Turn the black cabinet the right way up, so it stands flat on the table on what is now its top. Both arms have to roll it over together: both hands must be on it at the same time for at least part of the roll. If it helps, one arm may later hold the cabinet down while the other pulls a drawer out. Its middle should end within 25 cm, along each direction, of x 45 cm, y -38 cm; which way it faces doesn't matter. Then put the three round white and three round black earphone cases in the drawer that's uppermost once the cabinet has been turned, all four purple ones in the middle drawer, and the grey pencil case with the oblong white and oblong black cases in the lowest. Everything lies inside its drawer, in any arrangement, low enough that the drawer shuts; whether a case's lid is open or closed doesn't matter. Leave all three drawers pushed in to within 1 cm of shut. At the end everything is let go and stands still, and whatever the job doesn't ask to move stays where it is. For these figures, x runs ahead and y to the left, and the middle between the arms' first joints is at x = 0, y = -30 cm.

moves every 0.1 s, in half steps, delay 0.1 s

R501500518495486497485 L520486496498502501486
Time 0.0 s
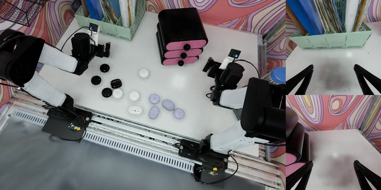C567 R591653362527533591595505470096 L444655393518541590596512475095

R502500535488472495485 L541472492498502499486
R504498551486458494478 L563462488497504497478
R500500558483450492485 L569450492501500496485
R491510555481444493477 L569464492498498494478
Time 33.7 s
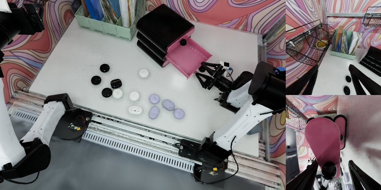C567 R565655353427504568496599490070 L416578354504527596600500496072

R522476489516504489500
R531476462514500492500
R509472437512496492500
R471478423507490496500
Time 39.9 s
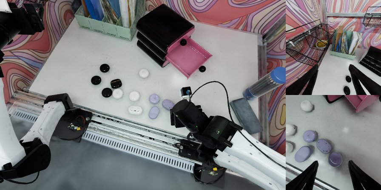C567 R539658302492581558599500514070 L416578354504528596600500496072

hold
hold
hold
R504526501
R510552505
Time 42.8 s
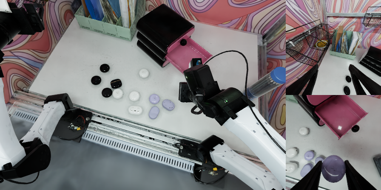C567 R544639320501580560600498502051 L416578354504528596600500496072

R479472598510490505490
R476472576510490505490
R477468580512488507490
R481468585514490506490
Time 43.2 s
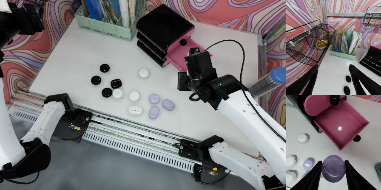C567 R543639332500579561600498502051 L416578354504528596600500496072

R486470602512492507490
R481474578512490505490
R487472579512490505490
R497470584512490505490
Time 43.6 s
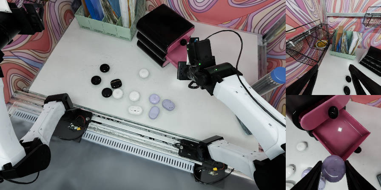C567 R544639342501579562600498501051 L416578354504528596600500496072

R508472600512492505490
R500476577512490505490
R506480569512488505490
R518482570512488505490
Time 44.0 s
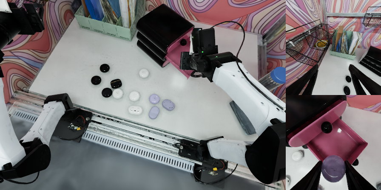C567 R548639353502578563600498499051 L416578354504528596600500496072

R526482574512492505490
R514506571511490503490
R495522560509488504490
R484522551509486504490
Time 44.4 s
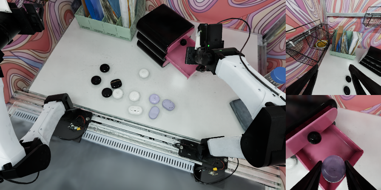C567 R554641361503577564600499497051 L416578354504528596600500496072

R480522547507488504490
R479520544507488504490
R480520539507490502490
R481518535507490502490
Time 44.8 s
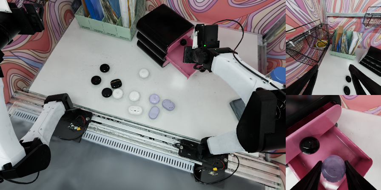C567 R554646366501576565600499499051 L416578354504528596600500496072

R482510530507492502490
R481508528505492503490
R482510524505492503490
R482512524505492503490
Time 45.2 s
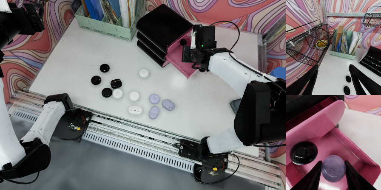C567 R553649369501576565600499499051 L416578354504528596600500496072

R480510525505492503490
R481510522505492503490
R482508518502492501490
R484502515503492503490
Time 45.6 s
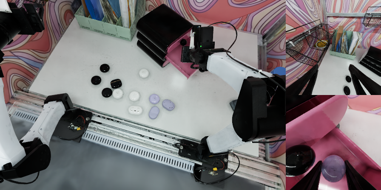C567 R553651371501575566600499499051 L416578354504528596600500496072

R483500513503492503490
R483498513503492503490
R482498511502492501490
R482500511502492501490
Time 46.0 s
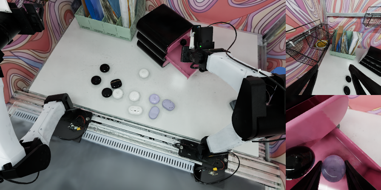C567 R553651371501575566600499499051 L416578354504528596600500496072

R486498510502492501490
R488494510502494501490
R492490509
R494490508
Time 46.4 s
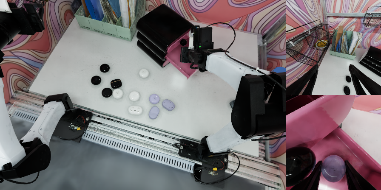C567 R552652372499575566600500501051 L416578354504528596600500496072

R495492506
hold
hold
hold
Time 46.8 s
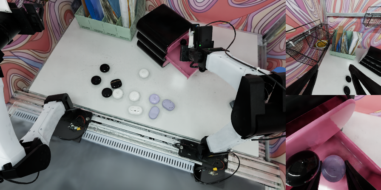C567 R552651373499574567600500502051 L416578354504528596600500496072

hold
hold
R501502498500500500514
R501502498500500500509
R501502498500500500508
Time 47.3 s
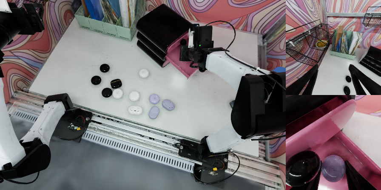C567 R551651373498574567600500502061 L416578354504528596600500496072

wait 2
R501502498
hold
R504488484
R509472472
R511450453
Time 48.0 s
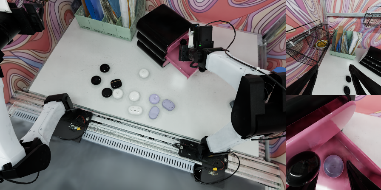C567 R551651373498574567600500502060 L416578354504528596600500496072

R515432437
R498422430494496500500
R483424428489490497500
R463464423482486497500
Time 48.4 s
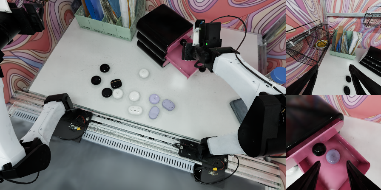C567 R552638365497573569600500504060 L416578354504528596600500496072

R447492420480480495500
R447516418480480495500
R450532415477480494500
R452540414477482494500
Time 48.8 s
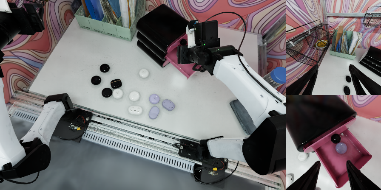C567 R543635357492576565599499514060 L416578354504528596600500496072

R453536418479482494500
R454534420482484495505
R456534421484484494505
R459534422484486494500
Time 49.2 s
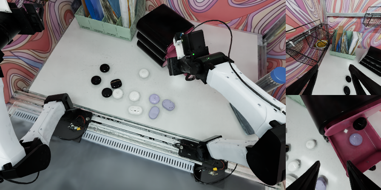C567 R531641345485582555596499529064 L416578354504528596600500496072

R461534422484486494500
R461534424484488494500
R464534427484490494500
R464536427484490494507
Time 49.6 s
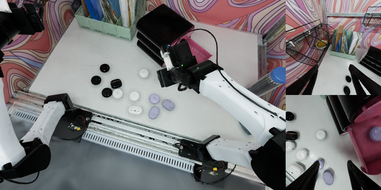C567 R523645336480585549592499539064 L416578354504528596600500496072

R470536432486490494507
R475536436485492492500
R485528450488496493500
R495528460490500493500
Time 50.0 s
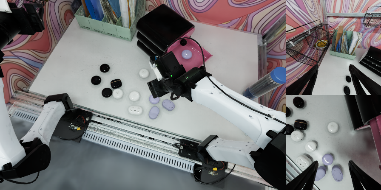C567 R514649326477588542587500549071 L416578354504528596600500496072

R500534465490500493500
R503538468490500493500
R503536474490500493500
R502530479492502494500
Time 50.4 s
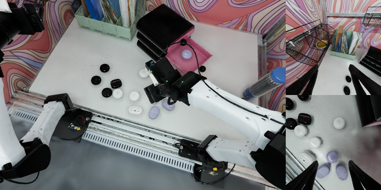C567 R512652322476589538585500552071 L416578354504528596600500496072

R503524482493502496500
R506526486494504495500
R509528489494504495500
R509532489494504495500
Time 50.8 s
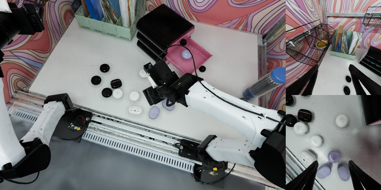C567 R511654321476590537585500553071 L416578354504528596600500496072

R510528491494504495500
R508520491495504497500
R508514493495504497500
R510514491495504497500
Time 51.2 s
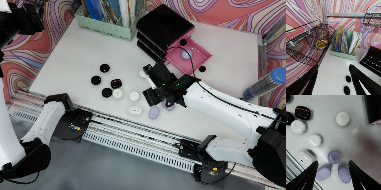C567 R511657321477590536585500553071 L416578354504528596600500496072

R512514490495504497500
R512514490495504497500
R510512491495504497500
R507506494
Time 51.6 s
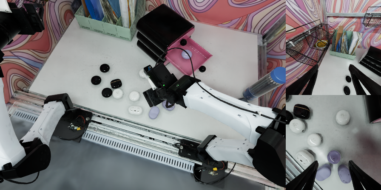C567 R511658320477591535585501553071 L416578354504528596600500496072

R505504496
R505504496
R505504496
R503502497
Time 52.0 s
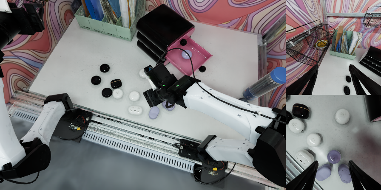C567 R512658320478591535586501552071 L416578354504528596600500496072

hold
hold
hold
hold
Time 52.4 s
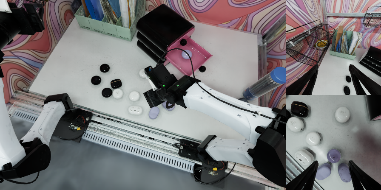C567 R512658319478591534586501552071 L416578354504528596600500496072

hold
R501526504492500494500
R506552505482500487500
R504568505482498489500
R499560511493500496500
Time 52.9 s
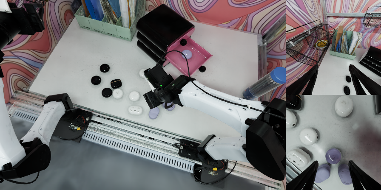C567 R513665318484595528586499551071 L416578354504528596600500496072

R491536513
R489528512506496507500
R491520511506498505500
R491514511506498505500
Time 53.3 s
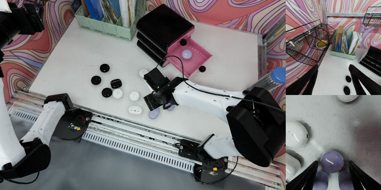C567 R514673318486596525586499551071 L416578354504528596600500496072

R493508510506498505468
R494506508503498503468
R497504505502498501483
R499504504500498500489
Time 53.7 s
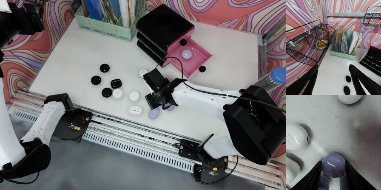C567 R513674319484595526586500551051 L416578354504528596600500496072

R505458511502504501476
R509412516506510505476
R523386537511524509476
R531368556519538515490
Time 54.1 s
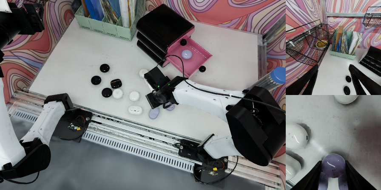C567 R514669320485595526587500549051 L416578354504528596600500496072

R546380566519546515490
R556396565517550514490
R559402566517550514490
R558400569521552515490
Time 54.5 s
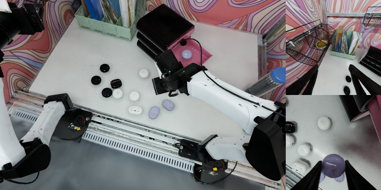C567 R520653330484591537596505529051 L416578354504528596600500496072

R557396575523552516490
R560396578523552516490
R562410578523550516490
R562424576523546514490
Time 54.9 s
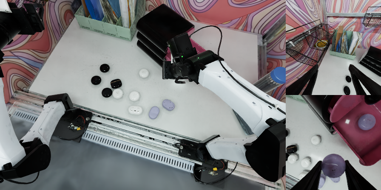C567 R530640343490586550599511501051 L416578354504528596600500496072

R551446562518538511490
R551470566518536511490
R552488572520536511490
R547494568520532511490
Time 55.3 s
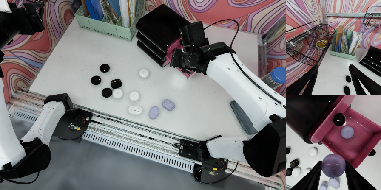C567 R538637350495584554598515485051 L416578354504528596600500496072

R532512559519522507490
R515528546516512504490
R507534538513506502490
R500530535513504502490
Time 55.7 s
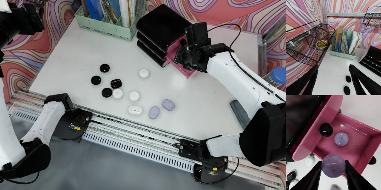C567 R543643356498582557595518476051 L416578354504528596600500496072

R494514537513504502490
R492506536515504502490
R491502532513504502490
R495498524513504500490
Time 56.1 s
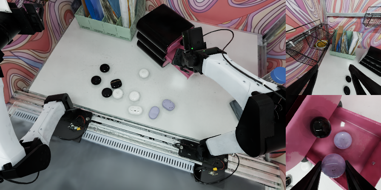C567 R542649359498582557595519476051 L416578354504528596600500496072

R496498522511504501490
R495500520511504501490
R493504519508502500490
R492506517508502500490
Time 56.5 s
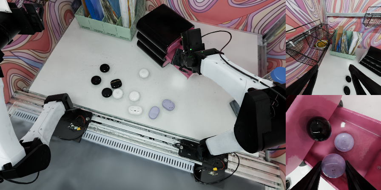C567 R542651360498581558595520475051 L416578354504528596600500496072

R494502516508502500490
R496496514508502500490
R495496510506502500490
R496494507
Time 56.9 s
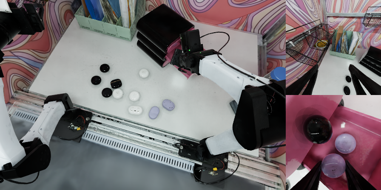C567 R542652361498581559595520475051 L416578354504528596600500496072

R496494507
R496494507
R498494507
R499496504
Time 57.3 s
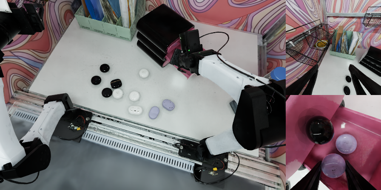C567 R541652362498580560595521475051 L416578354504528596600500496072

R501498504
R501498504
R501496502
hold
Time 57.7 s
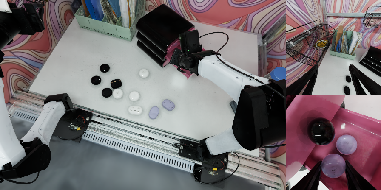C567 R541651362499579561595521475051 L416578354504528596600500496072

hold
hold
R500498500500500500514
R500498500500500500509
R500498500500500500508
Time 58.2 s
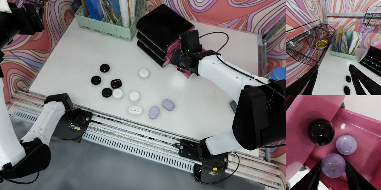C567 R541651362499579561595521475056 L416578354504528596600500496072

hold
hold
hold
hold
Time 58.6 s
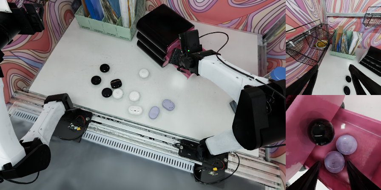C567 R541651362499579561595521475060 L416578354504528596600500496072

R505484494
R511468488
R520446482
R524424476
R504410463500500500500
R485410448498500499500
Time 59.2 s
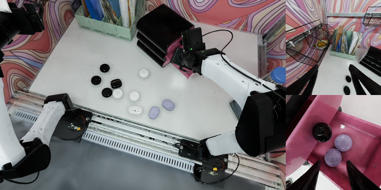C567 R543646360499579561594521474060 L416578354504528596600500496072

R467448430491502496500
R459486416486504494500
R465514414481508493500
R473524414481512493500
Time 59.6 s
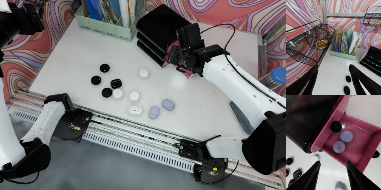C567 R535637352499580560595519476060 L416578354504528596600500496072

R478528411483514492500
R482528409483514492500
R483526411485514492500
R485526413485516492500
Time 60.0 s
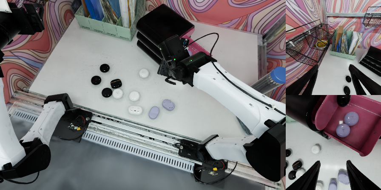C567 R527641339502585553595515473060 L416578354504528596600500496072

R485526413487516491500
R487528412487516491500
R489528412487516491500
R492530415486516489500
